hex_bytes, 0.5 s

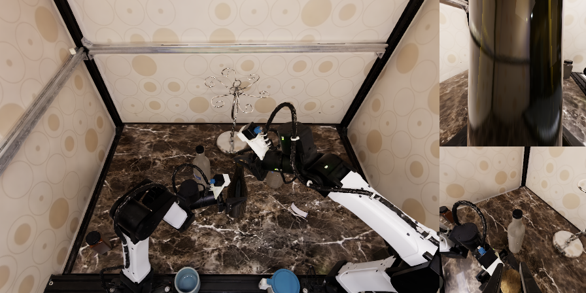R 57 550 412, -77 45 46, 51 1 86, 20. L 69 746 412, 97 -1 25, 25 1 -97, 69. Camera 899, 0 77 63, 100 0 0

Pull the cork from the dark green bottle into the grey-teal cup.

8847DE7AB81086C7D7FFF80080E7F57F5848831B10
